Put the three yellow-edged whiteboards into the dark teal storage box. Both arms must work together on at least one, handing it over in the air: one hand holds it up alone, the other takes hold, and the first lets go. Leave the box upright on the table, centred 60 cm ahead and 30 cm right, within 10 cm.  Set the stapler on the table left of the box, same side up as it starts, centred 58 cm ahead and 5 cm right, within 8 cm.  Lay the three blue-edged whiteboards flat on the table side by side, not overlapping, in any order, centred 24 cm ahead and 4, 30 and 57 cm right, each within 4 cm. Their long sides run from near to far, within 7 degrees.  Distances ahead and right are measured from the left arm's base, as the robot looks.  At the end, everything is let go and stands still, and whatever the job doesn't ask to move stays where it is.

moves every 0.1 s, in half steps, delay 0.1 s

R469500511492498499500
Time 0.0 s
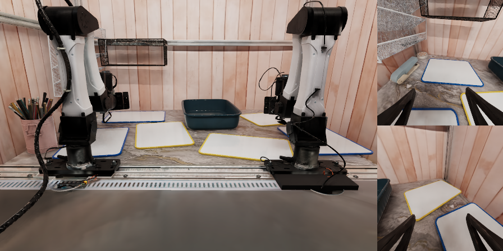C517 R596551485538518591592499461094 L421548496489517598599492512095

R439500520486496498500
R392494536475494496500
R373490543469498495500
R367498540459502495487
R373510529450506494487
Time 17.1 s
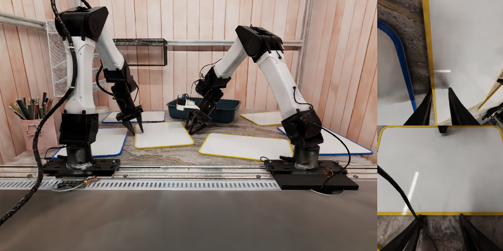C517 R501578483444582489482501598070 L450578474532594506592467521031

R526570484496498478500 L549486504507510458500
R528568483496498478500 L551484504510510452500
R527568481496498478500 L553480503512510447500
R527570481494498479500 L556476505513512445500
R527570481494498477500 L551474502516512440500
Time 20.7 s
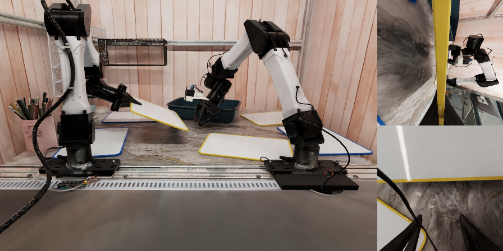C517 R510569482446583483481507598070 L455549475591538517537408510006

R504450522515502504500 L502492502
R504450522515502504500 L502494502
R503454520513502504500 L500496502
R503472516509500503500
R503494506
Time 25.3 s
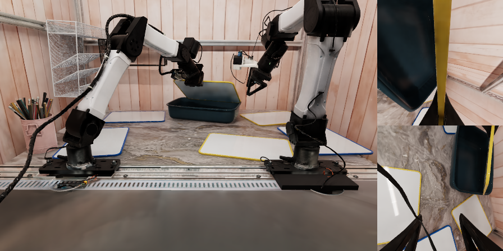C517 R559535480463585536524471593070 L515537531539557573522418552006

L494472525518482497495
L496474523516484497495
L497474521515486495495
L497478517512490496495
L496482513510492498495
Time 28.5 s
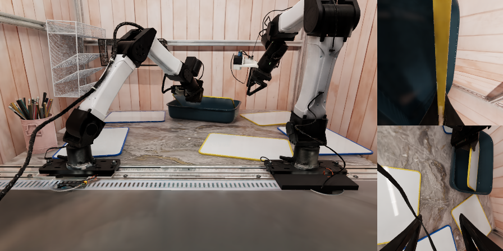C517 R559535480463585536524471593070 L515554535533553578519415549006

L501506506496502503517
L497508496483502507528
L491516485472502513515
L483532472463500518516
L475550462455500522509
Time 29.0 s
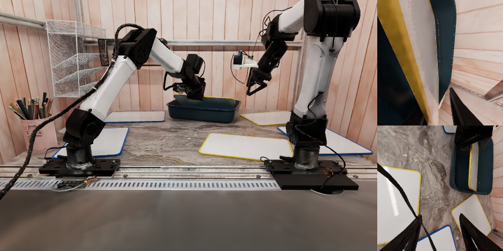C517 R559535480463585536524471593070 L517550536534556576520417552039

L470564454449498525509
L467572451449498525505
L465570449449498525500
L463566447449498523500
L463546447461496519500
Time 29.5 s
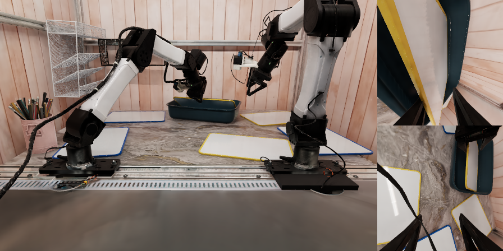C517 R559535480463585536524471593070 L516553532528573563528431567048

L461526448470496515500
L456500440478496512500
L457468436483496509500
L463458445489496506500
L473452462494496501500
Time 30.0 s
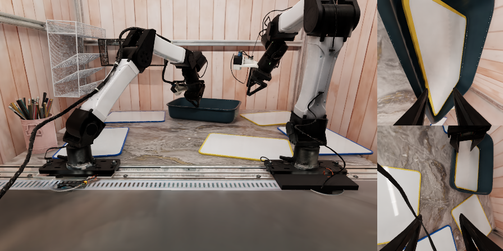C517 R559535480463585536524471593070 L511554525524580555532440574048

L477474471494496503500
L477504473489496506500
L479518473487496506500
L477516473487496506500
L482512475489496506500
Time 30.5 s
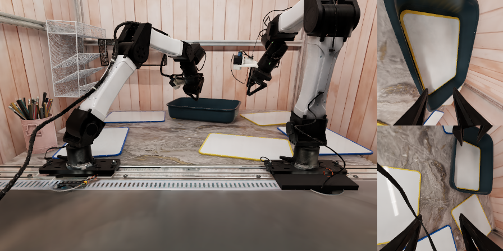C517 R559535480463585536524471593070 L510551523524580555531440574048

L487500484492498503500
L495488493
L498486498
L502488502
L502494502
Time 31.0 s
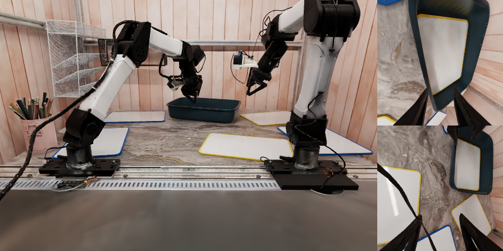C517 R559535480463585536524471593070 L508551521522582552531443576048

L503498504
L503498504
hold
hold
hold
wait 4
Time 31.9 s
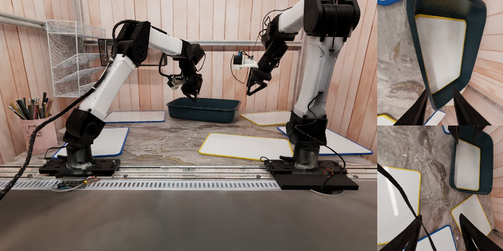C517 R559535480463585536524471593070 L509550521523582553531443576048

L500506500
L500506500
L500506500
L500506500
R511514482490516504500 L503514471499516504500
R520526464483532507500 L505524442497534509500
R538550435469556511488 L507538397494562515496
R548564411460572515488 L515532372497582517500
R555566404456584517472 L527526356498598514490
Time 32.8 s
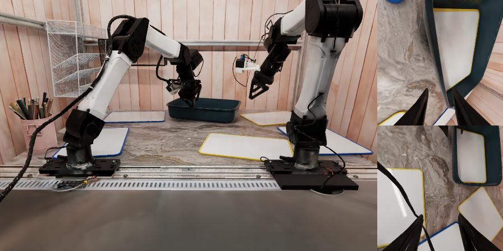C517 R564541473466588533543483589059 L507558508526587542549451572045

R555566404452590518478 L530528353498604514493
R552572400450592518467 L526534352498608514490
R552574396448592519478 L521544348497608517493
R551576392446592519473 L517548343495608517495
R551574390446592519483 L514548342493608517500
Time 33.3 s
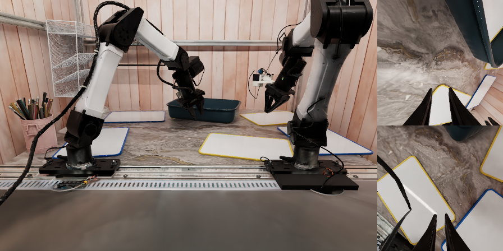C517 R575554456473593525585511552005 L511565480537591518586459530032

R546576389446590519500 L505544349493600517500
R544574387446588519500 L499540360493592517500
R537568394450580518500 L493532388494574515500
R533562403454572518500 L489524411494560511500
R519550420462556514500 L487516443495538509500
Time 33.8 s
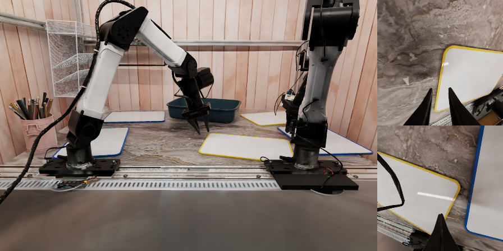C517 R586566439473595514596528493000 L514572457532595496593467483032

R509542432468542513500 L482512466495522507500
R496526450477524508500 L482510479497512505500
R490518463483512507500 L483508483497508505500
R485512470487504504500 L483508483495506505500
R485510472489502506500 L485506484496506503500
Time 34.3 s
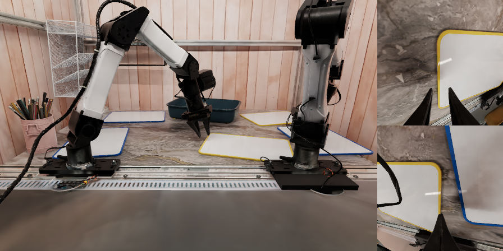C517 R589570433472595509592530473000 L514573454531595493592469476032

R485510472489502506500 L488504486496504503500
R486510474489502506500 L490502489
R486508476490500504500 L497498496
R489504484492500503500
R494502491
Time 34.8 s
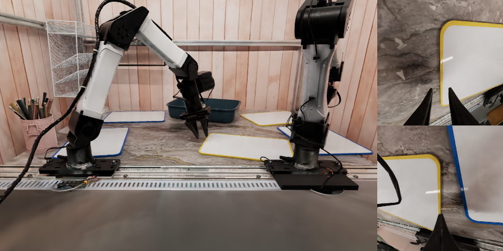C517 R587571430470595506591530471000 L512573452529595491592469475032

hold
hold
hold
R501508496 L502506500
R503518491 L506516501
R503526491 L508524501
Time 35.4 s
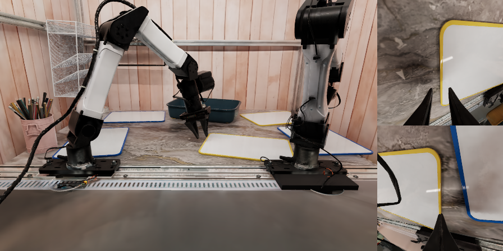C517 R587572429469595504590531470000 L512573452529595491592469475032

R504530501 L508530501
R508528509505496495500 L508538501
R508526513507496495500 L508542499
R509522515507498495500 L510544500
R509522515507498495500 L508548499
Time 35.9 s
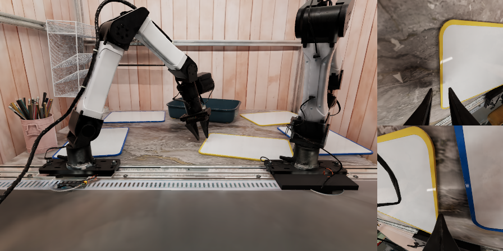C517 R586577427468595502590531469000 L513575452531595492591468474032

R507520515508498497500 L508550497
R506518513506498497500 L508548497497498505500
R506516511506498497500 L519540495496500503500
R508512511506498497500 L531534493498500498500
R508508511508498497500 L541532491
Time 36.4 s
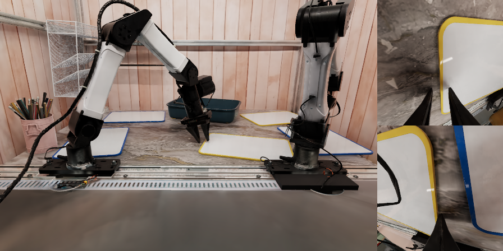C517 R586577427468595502590531469000 L514577452531595492591468473032

R510506511506498497500 L543528491495500497500
R508504511506498497500 L541532493
R508502511506496497500 L532530495496498499500
R510502511508496497500 L534528494495500497500
R510500512508496497500 L537526494497500492500
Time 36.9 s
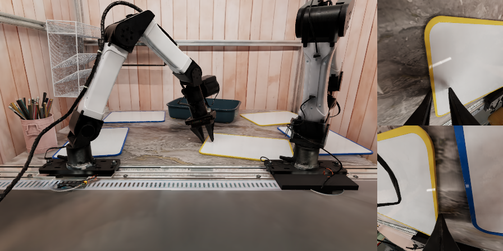C517 R586577427468595502590531469000 L517577451532594492590467473032

R510502512508498497500 L543524493497502492500
R508502513506498497500 L547522492496502490500
R508504513506498497500 L547522492496504490500
R508504513506498497500 L547522492498504490500
R508504513506498497500 L547522492498504488500
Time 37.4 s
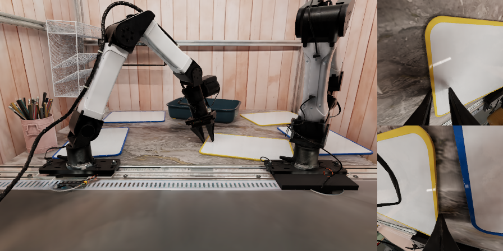C517 R586577427468595503590531470000 L518577451532594492591467474032

R508504513506498497500 L547522492498504488500
R508504513506498497500 L547520492498504488500
R500500500500500500500 L500500500500500500500
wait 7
R503506495498500498500 L515506491495502495500
R507510491495500495500 L528510485490502491500
R500512486494498499500 L540500483489506480500
R491514483492498501500 L554490481489508467500
R491514483492498501500 L556484481487510460500
R491514483492498501500 L560478480486510452500
R493514483494500501500 L561472480485512448500
R493514483494500501500 L565468477485514446500
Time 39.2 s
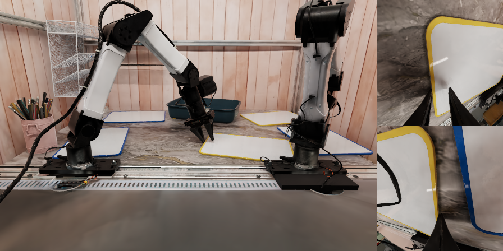C517 R586577427468595503590531470000 L518577451540591489588458476031

R493514483494500501500 L559464478484516440500
R493514483492500501500 L555460479483518432500
R493514483492500501500 L551458479484518428500
R493514483492500501500 L547454480484520426500
R493514483494500501500 L547452480484518428500
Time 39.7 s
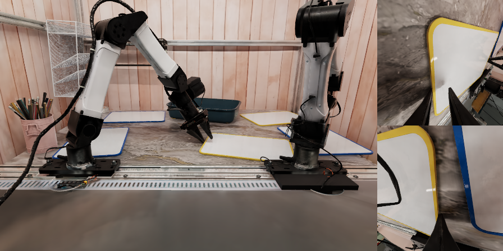C517 R586577427468595503590531469000 L517576451561578483575437481031

R493514483494500501500 L550448482486518429500
R493514483494500501500 L554446481487514433500
R493514483492500501500 L560442480486510438500
R491514483492500501500 L558424482486510438500
R493514483492500501500 L552410493486506439500
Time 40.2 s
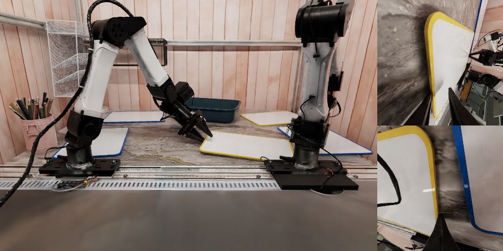C517 R586577427469595502590531469000 L520573449579556477555417489031

R493514483494500503500 L540406499489504445500
R493514483494498503500 L529406505488500451500
R491514483494498503500 L522422511493500461469
R491514483492498501500 L518436511499502470469
R491514483492498501500 L514450514505502479487
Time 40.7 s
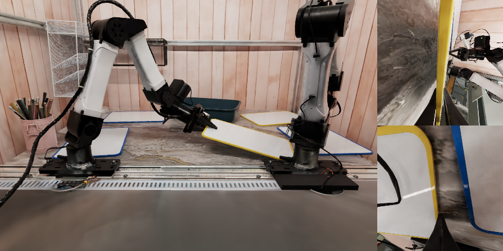C517 R586577427469595503590531469000 L526559447591531472530405493006

R491514483492498501500 L502494512498496498495
R493514483494498503500 L502502510498496500495
R491514483494498503500 L502502512498496500495
R500486490496500503500 L500494512
R510458496500498500500 L496486511
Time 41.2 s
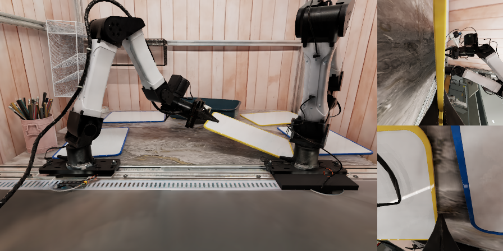C517 R586577427468595502590531469000 L526558447591530472530405494006

R512450500 L496482511
R523428506506498497500 L490460512
R527418502504496499500 L482438515
R523418494 L480418515
R519424491500494502500 L482406515
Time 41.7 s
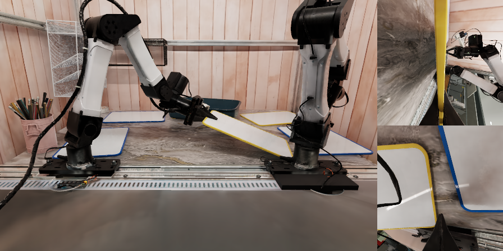C517 R591566428469595504589530467000 L523554448591533473534406499006

R504450489500492502500 L492418512509502492495
R498470490500494502500 L499438508511504490495
R497482494500494500500 L503460506511506490495
R500486500 L503468506511506490495
R505488503504496497500 L505464507514506488495
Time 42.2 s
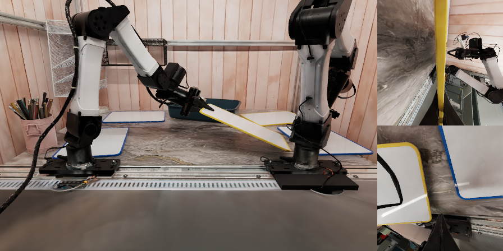C517 R591561426467594501589532467000 L521549448590534473536407502006

R507488505506496497500 L508462509516506485495
R507490505506498497500 L508462509514506486495
R503494504 L505468505512506488495
L504474501509504490495
L502482498505504493495
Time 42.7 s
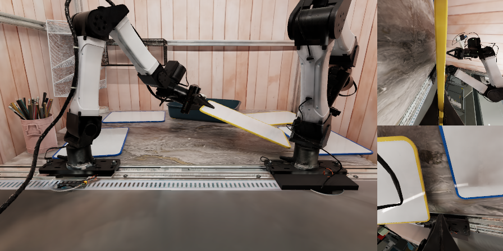C517 R592559426468595502590531469000 L522545450591532474532405496006

L502492498
hold
hold
hold
hold
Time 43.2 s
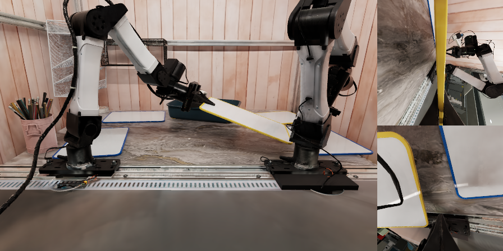C517 R592559426468595503590532469000 L522544449591530473530405494006

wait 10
R483494507507494495500 L476494516500490500495
R465488512514488488500 L453484532500480498495
R450486516520484485500 L432474544499472496495
R446490515520484487500 L422468543499468496495
R448494515516488489500 L425466539499470494495
R452496516516490487500 L429470536499470496495
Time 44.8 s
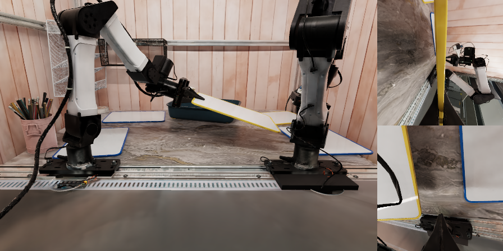C517 R584555429476596512596525486000 L511539459595527488527404498006

R456496517518490487514 L427476536497470496495
R463498518520492485508 L427476536497470496495
R469498521519494483505 L427476536497470496495
R471498523521496480500 L427476536497470496495
R474496527523498478505 L427478536497470494495
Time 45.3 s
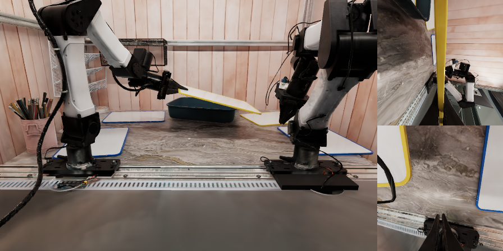C517 R572553431481596521598519504006 L497532469597524508524403503006

R477496530523500478505 L427480536495470495495
R479494534525500478509 L427480534495472495495
R482494537527502479506 L429478534495472495495
R482490539531502479500 L430476532497472494495
R475486543537500478506 L456486515495482497495
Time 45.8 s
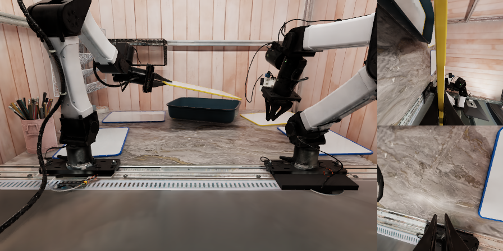C517 R564551432487594531598507519016 L482526479594521528520402508006

R467482548542496475506 L478496502495492497495
R462480553546494474509 L497502492
R463478557548496474506 L501504492
R463476559550496473509 L501504492
R461470559553494475506 L501504492
